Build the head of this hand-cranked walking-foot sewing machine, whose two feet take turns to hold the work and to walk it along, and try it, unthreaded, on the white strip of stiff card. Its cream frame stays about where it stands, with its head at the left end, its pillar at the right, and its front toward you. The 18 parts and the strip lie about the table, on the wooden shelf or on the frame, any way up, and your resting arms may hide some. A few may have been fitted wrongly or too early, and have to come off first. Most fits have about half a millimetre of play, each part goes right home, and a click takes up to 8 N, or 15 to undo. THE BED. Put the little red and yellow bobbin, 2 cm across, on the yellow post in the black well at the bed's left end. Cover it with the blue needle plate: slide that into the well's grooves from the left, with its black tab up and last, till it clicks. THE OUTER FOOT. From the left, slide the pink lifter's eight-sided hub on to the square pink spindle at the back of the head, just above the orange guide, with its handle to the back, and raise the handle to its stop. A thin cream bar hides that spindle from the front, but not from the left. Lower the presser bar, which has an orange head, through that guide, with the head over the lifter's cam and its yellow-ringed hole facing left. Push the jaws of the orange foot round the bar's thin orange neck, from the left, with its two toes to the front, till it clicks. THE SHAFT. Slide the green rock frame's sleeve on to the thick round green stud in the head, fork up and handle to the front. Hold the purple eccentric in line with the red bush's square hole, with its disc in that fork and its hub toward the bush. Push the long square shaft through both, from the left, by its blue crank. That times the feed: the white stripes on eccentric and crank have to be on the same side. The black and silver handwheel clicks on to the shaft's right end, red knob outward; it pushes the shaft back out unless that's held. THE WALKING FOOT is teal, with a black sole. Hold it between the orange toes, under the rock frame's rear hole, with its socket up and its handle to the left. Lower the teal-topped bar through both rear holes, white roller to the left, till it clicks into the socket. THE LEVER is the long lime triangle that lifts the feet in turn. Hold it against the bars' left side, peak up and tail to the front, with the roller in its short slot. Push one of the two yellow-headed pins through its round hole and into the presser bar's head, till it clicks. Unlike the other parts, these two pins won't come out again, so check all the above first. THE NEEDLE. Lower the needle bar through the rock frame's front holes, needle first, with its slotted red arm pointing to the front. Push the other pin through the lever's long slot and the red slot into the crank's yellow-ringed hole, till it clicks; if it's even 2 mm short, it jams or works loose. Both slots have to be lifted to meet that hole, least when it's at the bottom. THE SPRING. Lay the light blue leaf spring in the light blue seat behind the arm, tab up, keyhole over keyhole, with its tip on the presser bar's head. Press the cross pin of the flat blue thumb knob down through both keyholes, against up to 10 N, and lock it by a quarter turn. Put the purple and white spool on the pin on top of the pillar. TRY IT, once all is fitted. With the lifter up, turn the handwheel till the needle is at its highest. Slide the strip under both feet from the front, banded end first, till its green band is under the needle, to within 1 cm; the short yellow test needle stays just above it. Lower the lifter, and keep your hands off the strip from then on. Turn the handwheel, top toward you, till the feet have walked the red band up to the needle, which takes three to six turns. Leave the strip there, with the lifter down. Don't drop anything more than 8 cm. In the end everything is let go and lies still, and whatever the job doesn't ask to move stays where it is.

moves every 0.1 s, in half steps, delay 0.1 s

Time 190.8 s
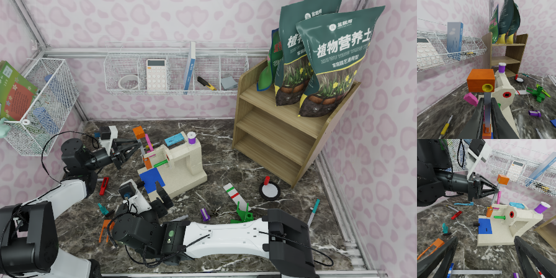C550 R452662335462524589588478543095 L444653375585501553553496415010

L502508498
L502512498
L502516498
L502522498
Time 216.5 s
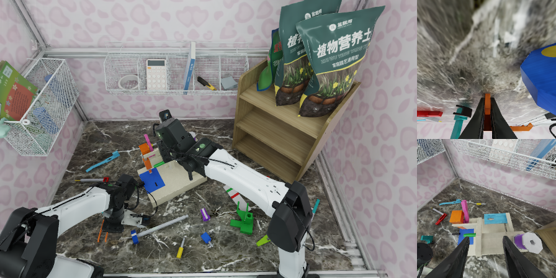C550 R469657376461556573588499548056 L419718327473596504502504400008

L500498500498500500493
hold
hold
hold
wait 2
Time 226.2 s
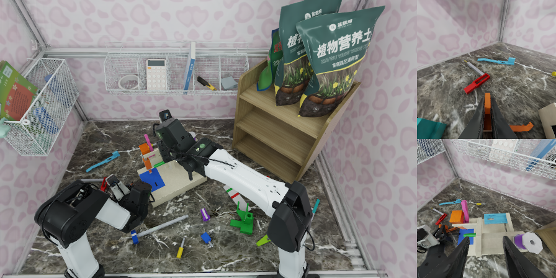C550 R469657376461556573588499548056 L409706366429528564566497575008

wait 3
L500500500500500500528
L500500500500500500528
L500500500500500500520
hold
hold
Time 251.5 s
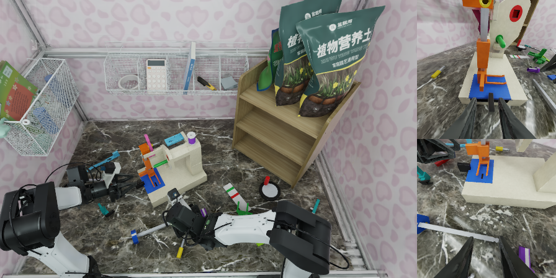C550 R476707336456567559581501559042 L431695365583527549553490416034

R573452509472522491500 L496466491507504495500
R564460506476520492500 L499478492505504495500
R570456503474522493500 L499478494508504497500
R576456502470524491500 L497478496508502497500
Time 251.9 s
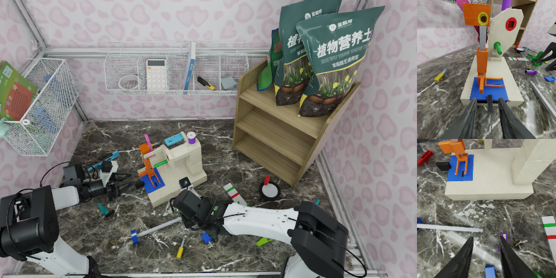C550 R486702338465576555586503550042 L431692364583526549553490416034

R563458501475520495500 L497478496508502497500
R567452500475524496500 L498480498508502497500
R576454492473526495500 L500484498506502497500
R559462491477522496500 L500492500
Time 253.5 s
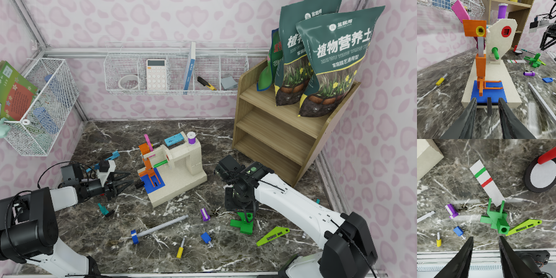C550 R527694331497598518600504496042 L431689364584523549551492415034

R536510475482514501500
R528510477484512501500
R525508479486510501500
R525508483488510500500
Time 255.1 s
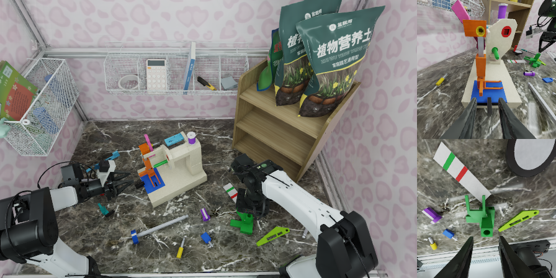C550 R536699328498600505598503481042 L431689364584523549551492415034

R503498493
hold
hold
hold
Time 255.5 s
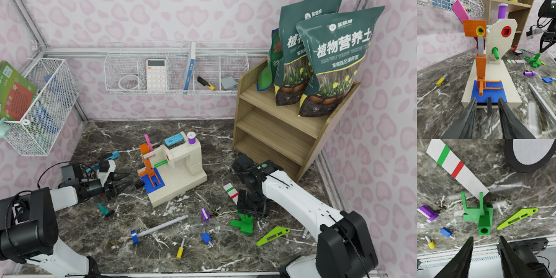C550 R537699326499600503598502481042 L431689364584523549551492415034

R498496502
R498496502
R494514511506500501500
R491526520509498502500
R489528520509498502500
R489530520509498502500
R489530518507498503500
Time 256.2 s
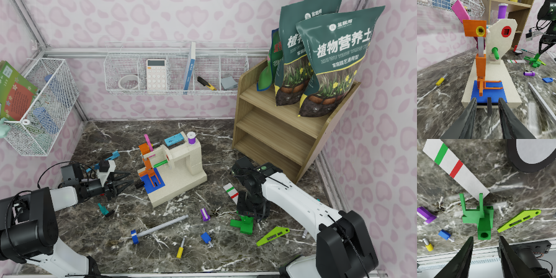C550 R537701326498600503598502481042 L431689364584523549551492415034

R490534514
R490528514
R492526512
R495524507500500500500
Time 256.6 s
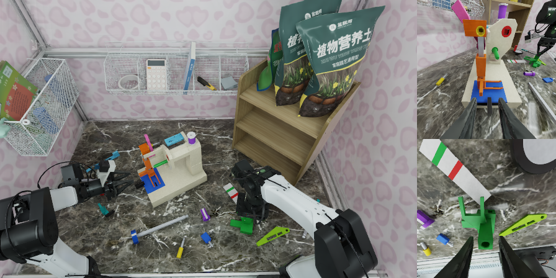C550 R536705327497600505598503482042 L431689364584523549552492415034

R498524502
R498526502498498498500
R498524502
R497518505
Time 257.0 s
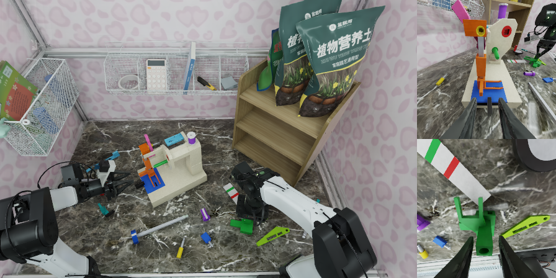C550 R537708327498600504598503482042 L431689364584523549552492415034

R495514505
R495510507
R497510507
R497510507
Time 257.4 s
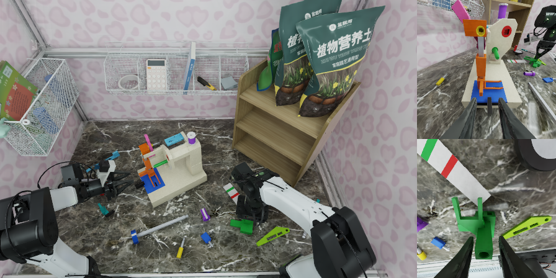C550 R537708326498600504598503482042 L431689364584523549552492415034

R497510505
R497508505
R496506503
hold
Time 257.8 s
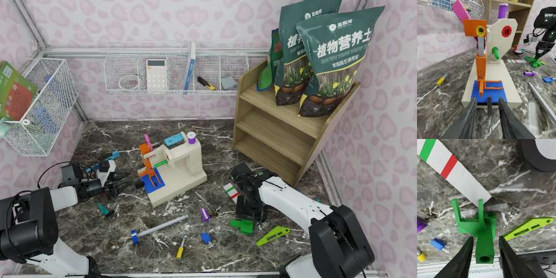C550 R536709327498600504598503482042 L431689364584523549552492415034

hold
hold
hold
hold
R502500498500502498460
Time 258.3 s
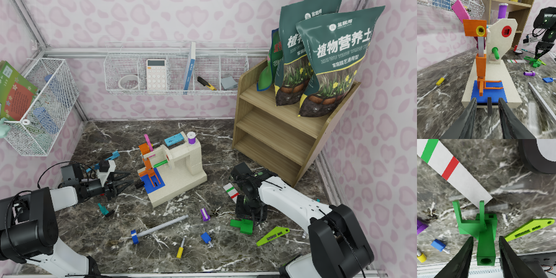C550 R536710327498600504598503482042 L431689364584523549552492415034

R502500498500502498460
R502500498500502498480
R500500500500500498479
R500500498500500498479
R502500500
R502500500
R502500500
hold
R505482493495500497490 L513498492484496501500
R507466484493500497490 L523498483468490502500
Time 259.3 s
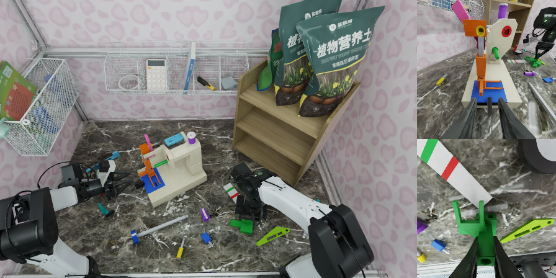C550 R536710327498600504598503482022 L431689364584523549552492415034

R492442491498494502490 L537492471456488502500
R476422504506488511490 L548492461447486500500
R456418516516482519490 L557492447440486497500
R446424518521476525490 L560494440436484495500
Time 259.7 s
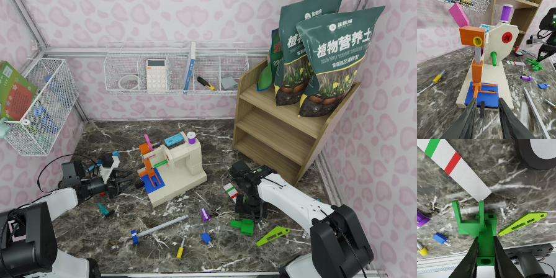C550 R535704326499600502599501485022 L435684362581532550556482419034

R451444511518478521490 L551498446444486494500
R451450509518476523490 L549498444446488494500
R447450512519476525490 L550498440446488494500
R442446517523476528490 L554494439448490495500
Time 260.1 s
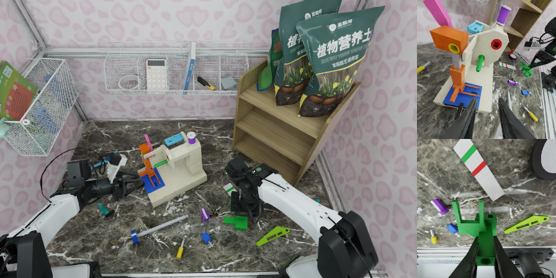C550 R530699327492599507600508495022 L444679356579540546559465427034

R434438518526472530490 L555486437450492495500
R428434519529470533490 L554486439450490495500
R433436521526472532490 L546486449457492496500
R428430517529470533490 L546480449455490496500
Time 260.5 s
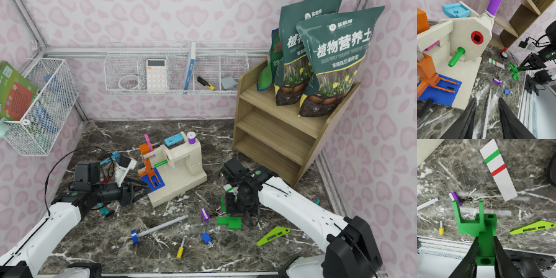C550 R524696326485598511599514506022 L452676348580546538559451436034

R421422514529466537490 L549478448453488497500
R433430514526474532490 L537488461461490497500
R429422513527472536490 L535490459459486499500
R425418510529468537490 L535494457455484500500
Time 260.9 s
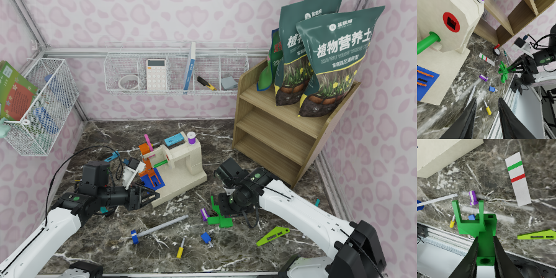C550 R516691326473595515595523521022 L461671339581551530559437449034

R413408504532462541490 L549488444451484501500
R409398501535460544490 L550482440449482501500
R413398500535462544490 L544484443452482503500
R423402500532468543490 L536486451458484504500
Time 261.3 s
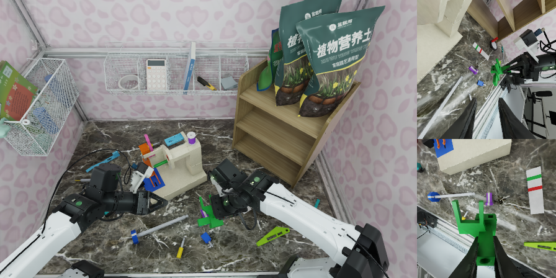C550 R507686324461591517587530538022 L469669330580557520560428465034

R433410502528472540490 L527490460464484505500
R444418506525478534490 L519494472474486505500
R450422507522482533490 L516492477482490503500
R454424506522484531490 L513490481488494500500
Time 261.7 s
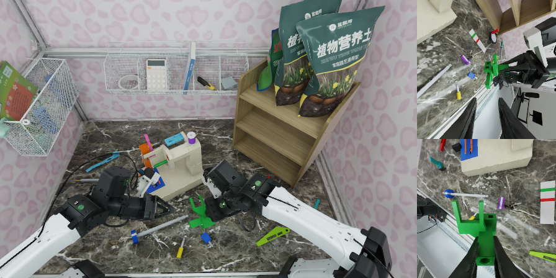C550 R502681322453586517580534549022 L474668324578561514563425480034

R458426506520486529490 L513488483492498499500
R461426507520486529490 L514488485
R461426509520488529490 L514488485498502498500
R463428509520488529490 L514488485
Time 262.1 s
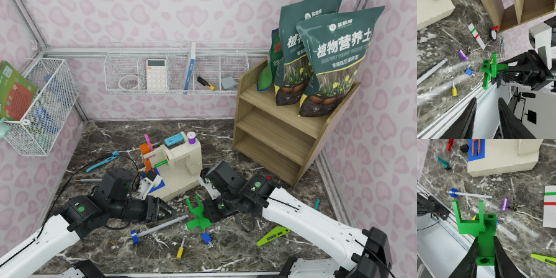C550 R500680321450585517577535553022 L476667321578562511563424485034

R463426507520488529490 L512486488498502498500
R463426507520488529490 L512486488
R463428509518490529490 L509488492
R466430512517492527490 L507494495
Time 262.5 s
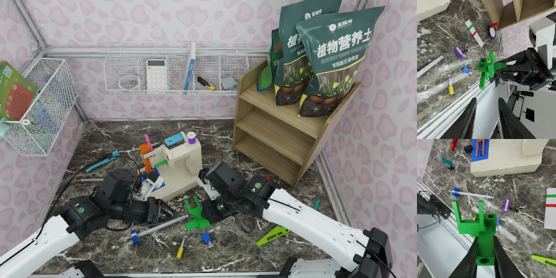C550 R499679320449584517576535555022 L477666319578562509562423485034

R468432514517492527490 L504494497
R470434514517492527490 L504494499
R470436512515492526490 L504494499
R470436512515494526490 L504494499
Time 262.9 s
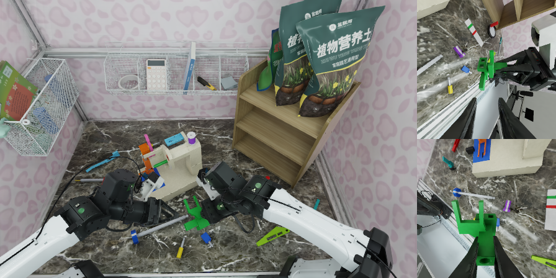C550 R498678320448584517575536556022 L478666319578562509562423486034

R474442513515494524490 L502494500
R479458510511496518490
R489482506506498509490
R495496505
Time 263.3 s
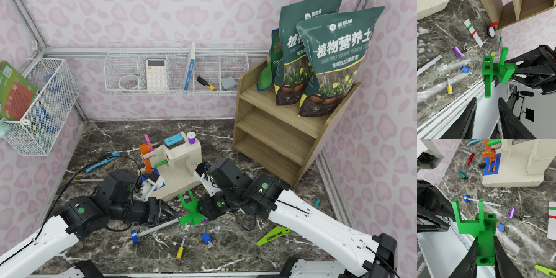C550 R494671322439576520569539561022 L478665319578562509562423485034

R499502504
R500504502
R500504502
R500504502
R500504502
R500504500
R500504502
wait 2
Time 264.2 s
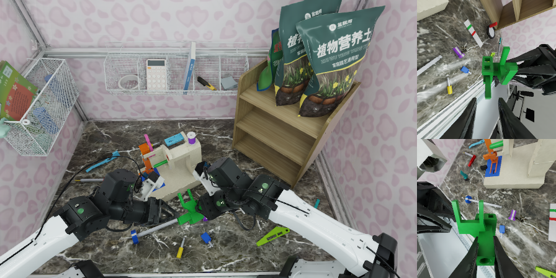C550 R494670322438576520569540561022 L478665319578562510562423485034

hold
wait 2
L518506507504498497500
L531508513505496495500
L529510515505496495500
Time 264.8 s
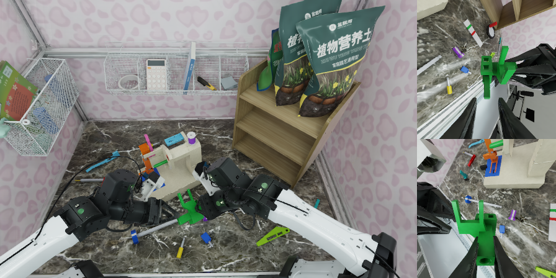C550 R494670322438576520569540561022 L479665319579561510562423484034

L528522517504494497500
L525532516
L527534511500498500500
L520528511
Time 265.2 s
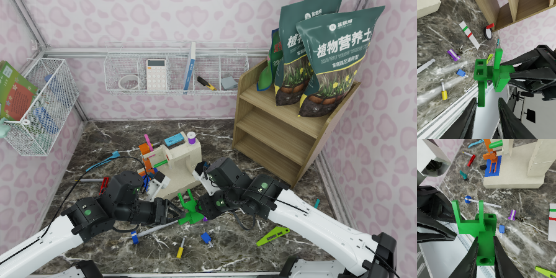C550 R494671322438576520569540561022 L483666319579560511561422483034

L516526507
L513528504498498500500
L513532502496500503500
L513534502
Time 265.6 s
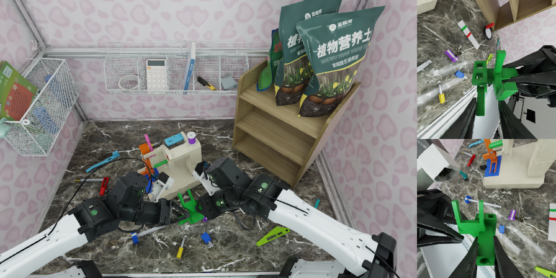C550 R494671322438576520569540561022 L485667320580560511561422483034

L510534500494500503500
L506528501
L502524502
L502522502
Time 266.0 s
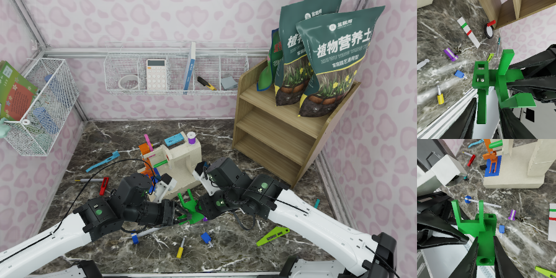C550 R494671322438576520569540561022 L487669320579560510561422484034

L500522502
L500522502
L500522500
L500518500
L500510502
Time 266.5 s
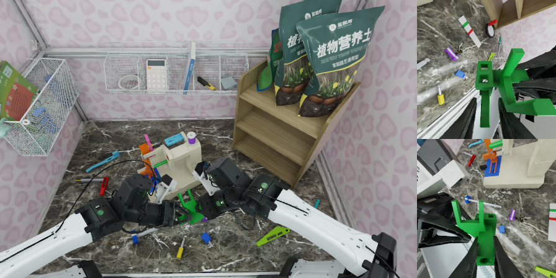C550 R494671322438576520569540561022 L487671320579561509562423485034

hold
hold
hold
hold
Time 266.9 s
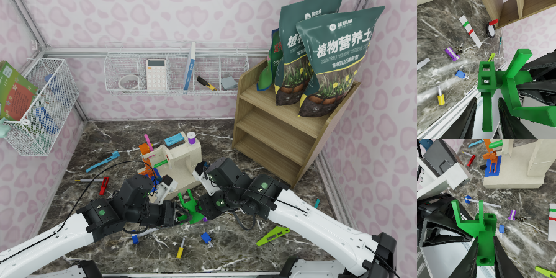C550 R494671322438576520569540561022 L487672320579561509561423485034

L500502500500500502466
L500500500500500502466
L500500500500500502486
L500500500500500500489
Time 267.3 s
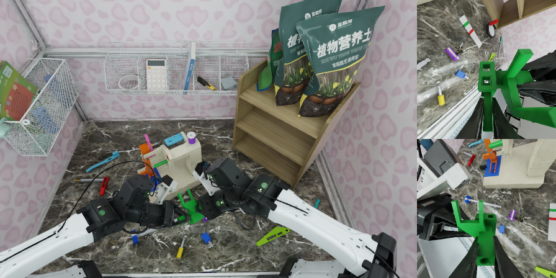C550 R494671322438576520569539561022 L487672320579561509562423485012

L500500500500500500489
L500500500500500500489
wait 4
R500500498500500500528
R500500498500500500528
R500500498500500500523
R504506499 L502494500
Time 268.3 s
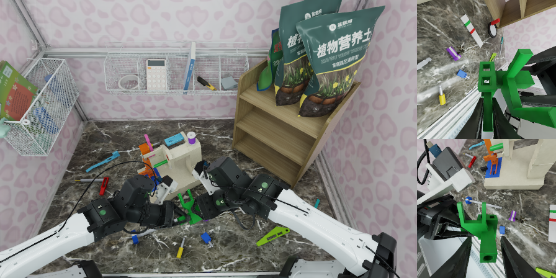C550 R493670323437575521568540561049 L487673320578562509563423486012

R506508497 L502490500
R506508497 L502490500
R506508497 L502490500
R506508497 L502490500
R506508497 L502492500
R506508497 L502492500
R506508497 L502492500
R506508497 L502494500
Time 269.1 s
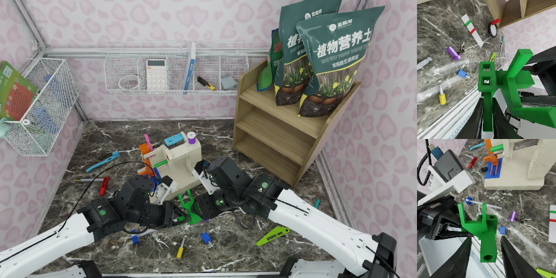C550 R493669323437575521568540561049 L487673320578562509563423486012

R506508497 L502496500
R504506499 L502496500
R504506499 L502496502
R502504500
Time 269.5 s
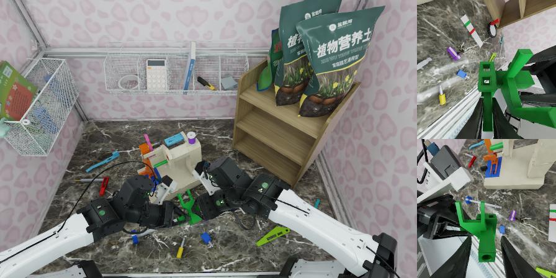C550 R494670322438575521568540561049 L487672320578562509562423486012

R502504500
hold
hold
hold
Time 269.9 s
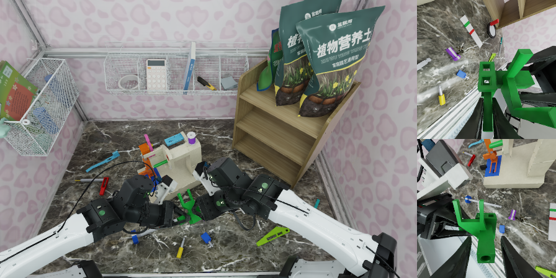C550 R494670322438576520569540561049 L487672320578561509562423486012

hold
R511482496 L484514515504488511490
R523466490498498502500 L467526530510478523490
R516452501505496515500 L451538544514466532490
R503440516513496528500 L438546548515460538490
R485452527521492539500 L428548550516458542490
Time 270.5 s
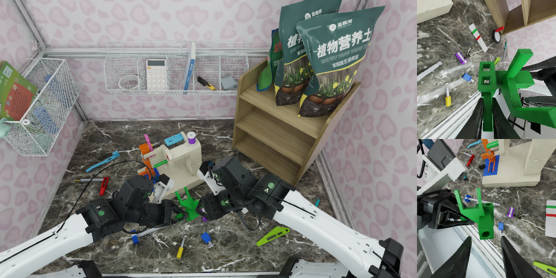C550 R497668322437575521569541560049 L484674324573566519568428488012

R470470534526490544500 L422550549514458542490
R461496544527490548500 L415550546512456545490
R454498551532490551500 L411548547513456546490
R457498553538488554500 L405546546513456546490
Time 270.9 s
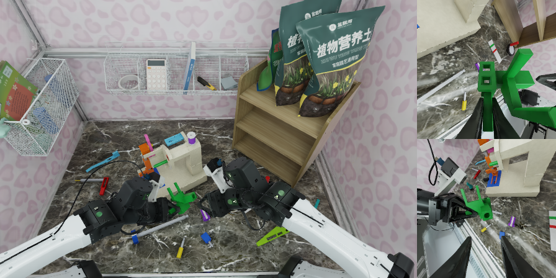C550 R496669326426562527562547562049 L476678330558573535579440495012

R461492554545486557500 L403542546515454546490
R467484551549486558500 L401538547515454546490
R472478548555486557500 L397536547517452548490
R477470543559484554500 L397532545517452548490
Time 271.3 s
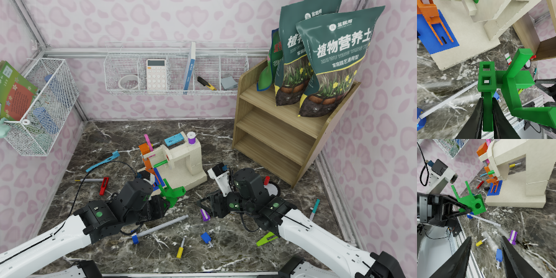C550 R494679333416543532552551568049 L467681336539578549588453505012

R483470540562484550500 L393532546517452550490
R492482532554486541500 L394528542517452548490
R496496525545488532500 L395524540517454548490
R497488515537490524500 L410520529514462540490
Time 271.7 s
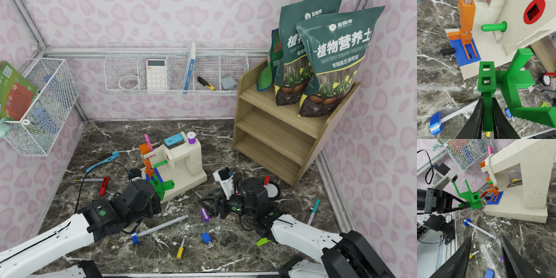C550 R494687339409524535542548577049 L457683342517577561592466517012

R500498510528492517500 L417516525513464538490
R502512510521494512500 L421514523513466536490
R508540511511496506500 L421512523515466538490
R505528507509496504500 L417512523517464539490
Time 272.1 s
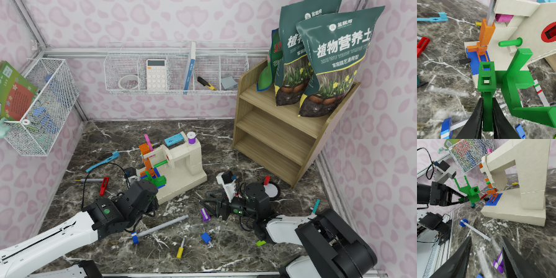C550 R495693342408518535539546580049 L451684346501574567593475526012

R499498504514494508500 L415508524520462541490
R494472503518494509500 L419506525519462539490
R494476501516494507500 L425502522519464537490
R496486501511496504500 L430500519518468533490
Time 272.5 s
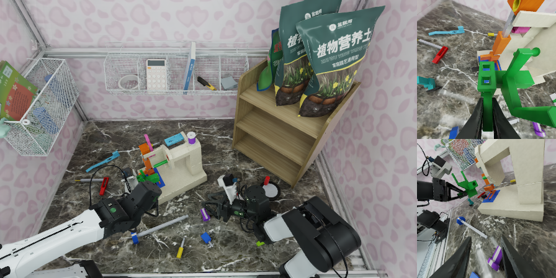C550 R496696342408516535539546580049 L445685349485569571592484535012

R496490501509496502500 L433500514516470534490
R498494500506496501500 L437498514516470532490
L439498511516470534490
L441496511516472532490
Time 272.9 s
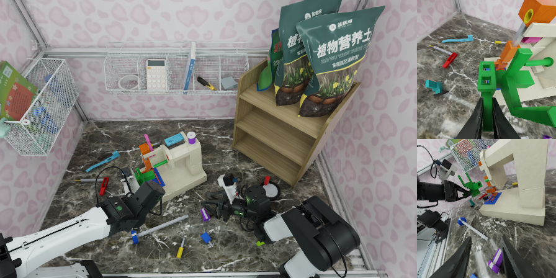C550 R495695342407514534537544582049 L441686352474563573590489542012

L443494511518472531490
L457494512516476530490
L466496512512478530490
L471494509509482527490
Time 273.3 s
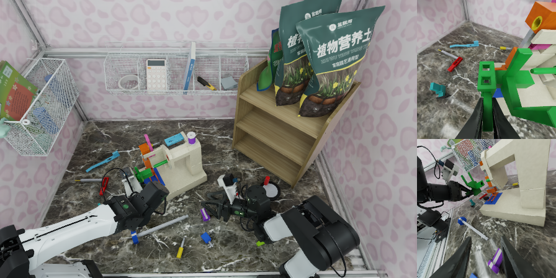C550 R495695342407514534536543583049 L439686353466558574588491547012

L479484508510486523490
L483476509511488518490
L488476510510488519490
L492480510508490519490
